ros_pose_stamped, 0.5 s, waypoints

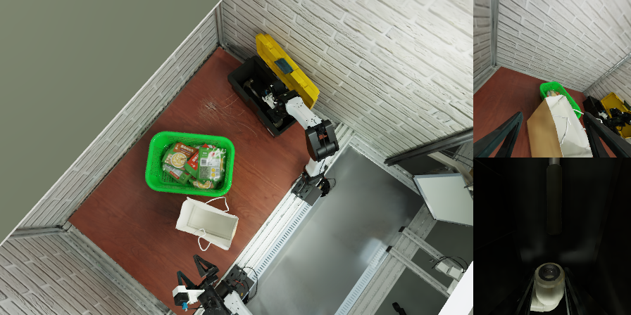R 304 -436 46, 11 5 -99, -24 -97 -8, 39. L 185 258 393, 95 -23 -21, -11 -87 47, 88. Camera 171 26 1443, 11 -14 -98, -78 -62 0
right_pose: {position: {x: 0.3037, y: -0.4362, z: 0.0465}, orientation: {x: -0.990, y: 0.125, z: -0.052, w: 0.032}}
right_gripper: {position: 0.0386}
left_pose: {position: {x: 0.1850, y: 0.2584, z: 0.3925}, orientation: {x: 0.770, y: 0.104, z: 0.586, w: 0.229}}
left_gripper: {position: 0.0884}

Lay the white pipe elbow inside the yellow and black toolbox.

right_pose: {position: {x: 0.3014, y: -0.4302, z: 0.0290}, orientation: {x: -0.991, y: 0.117, z: -0.046, w: 0.045}}
right_gripper: {position: 0.0559}
left_pose: {position: {x: 0.1849, y: 0.2584, z: 0.3926}, orientation: {x: 0.770, y: 0.104, z: 0.587, w: 0.229}}
